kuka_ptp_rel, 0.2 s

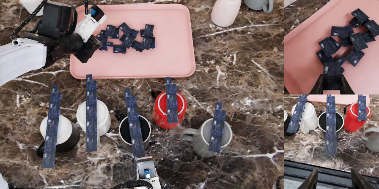R joints 103 91 66 -69 43 95, 56 -30 143, 67 10 -73, 17 -99 1, 57. L joints -16 116 70 -4 18 22, 469 122 51, 52 -46 -73, -69 -73 -3, 26. Camera 5 -9 787, 38 -1 -93, 1 -100 2

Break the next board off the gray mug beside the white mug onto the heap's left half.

R: PTP_REL {A1 -0.06, A2 -0.19, A3 -0.15, A4 -0.02, A5 -0.06, A6 -0.19}
R: GRIP(57.4)
L: PTP_REL {A1 0.02, A2 0.96, A3 -0.33, A4 0.53, A5 0.13, A6 0.03}
L: GRIP(0.0)
